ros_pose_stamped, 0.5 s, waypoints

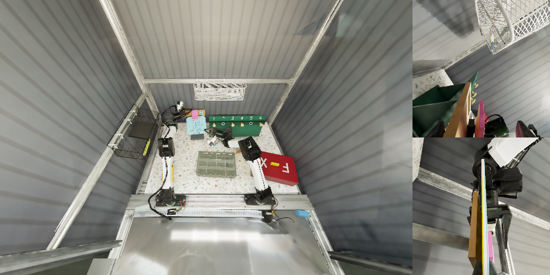R 487 58 178, 24 96 15, -49 -2 87, 4. L 615 176 272, 29 -94 17, -54 -1 84, 61. Camera -147 49 897, 61 1 -79, -1 -100 -2
right_pose: {position: {x: 0.4869, y: 0.0583, z: 0.1775}, orientation: {x: -0.080, y: 0.647, z: 0.708, w: 0.272}}
right_gripper: {position: 0.0037}
left_pose: {position: {x: 0.6151, y: 0.1755, z: 0.2722}, orientation: {x: 0.640, y: -0.080, z: 0.310, w: 0.699}}
left_gripper: {position: 0.0615}

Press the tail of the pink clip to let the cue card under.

right_pose: {position: {x: 0.4862, y: 0.0619, z: 0.1768}, orientation: {x: -0.089, y: 0.642, z: 0.708, w: 0.281}}
right_gripper: {position: 0.0000}
left_pose: {position: {x: 0.6091, y: 0.1734, z: 0.2681}, orientation: {x: 0.646, y: -0.094, z: 0.306, w: 0.692}}
left_gripper: {position: 0.0584}
